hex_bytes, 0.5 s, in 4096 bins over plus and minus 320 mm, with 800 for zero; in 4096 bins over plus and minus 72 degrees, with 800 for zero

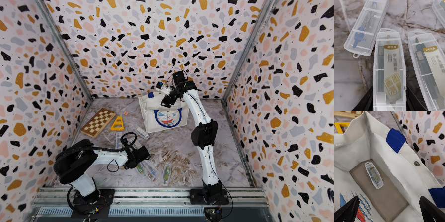R 3 640 653, -52 76 39, 41 -17 90, 88. L -224 871 387, -31 73 60, 89 0 45, 41. Camera 884, 1 76 65, 100 -2 0

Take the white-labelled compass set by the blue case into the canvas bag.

7966EA6987E3775C9E0828767F77287EC7AD8B39EE
